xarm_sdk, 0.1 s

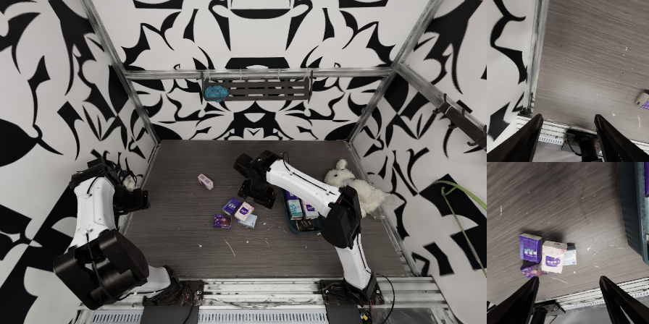R 287 15 125, 0 4 -100, -42 -91 -3, 81. L 243 453 164, 13 3 -99, 26 -97 0, 70. Camera -54 65 801, 63 0 -78, 0 -100 0
right.set_servo_cartesian([287.2, 15.4, 125.1, -178.1, 0.7, -24.5])
right.set_gripper_position(790)
left.set_servo_cartesian([242.6, 452.8, 163.9, 179.7, -7.7, 14.9])
left.set_gripper_position(685)

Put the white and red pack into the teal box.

right.set_servo_cartesian([282.9, 38.0, 121.4, -180.0, 0.2, -30.1])
right.set_gripper_position(791)
left.set_servo_cartesian([242.6, 452.7, 163.8, 179.7, -7.7, 14.9])
left.set_gripper_position(697)
